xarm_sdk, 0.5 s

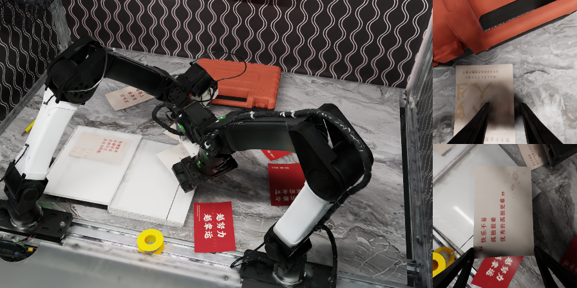R 166 -67 91, 31 30 -90, 72 -69 2, 91. L 420 -1 15, 47 -18 -86, -37 -93 -1, 50. Camera -569 -286 938, 70 17 -70, 23 -97 0
right.set_servo_cartesian([166.1, -67.4, 90.7, 178.8, -25.6, 46.8])
right.set_gripper_position(825)
left.set_servo_cartesian([419.7, -0.7, 15.4, -179.1, -30.3, -22.0])
left.set_gripper_position(458)

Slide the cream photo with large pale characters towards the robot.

right.set_servo_cartesian([150.0, -35.1, 98.1, 180.6, -23.3, 72.3])
right.set_gripper_position(812)
left.set_servo_cartesian([415.6, -39.9, 10.0, -179.3, -28.5, -11.0])
left.set_gripper_position(467)
